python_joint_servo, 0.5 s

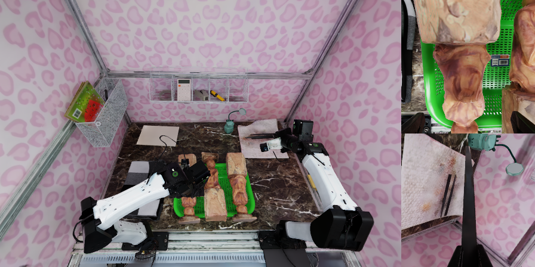R joints -5 76 71 -34 -9 -112, 393 -312 254, 77 9 -64, 58 32 75, 15. L joints -59 76 74 -77 -12 -61, 158 107 189, 27 -6 -96, 4 -100 7, 91. Camera -119 52 889, 65 0 -76, -1 -100 -1
right.servo_j([-0.093, 1.329, 1.234, -0.599, -0.162, -1.952])
right.gripper.move(0.015)
left.servo_j([-1.029, 1.323, 1.287, -1.338, -0.212, -1.065])
left.gripper.move(0.091)

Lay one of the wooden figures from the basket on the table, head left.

right.servo_j([-0.100, 1.301, 1.237, -0.549, -0.172, -1.951])
right.gripper.move(0.000)
left.servo_j([-1.031, 1.290, 1.264, -1.338, -0.255, -1.069])
left.gripper.move(0.092)
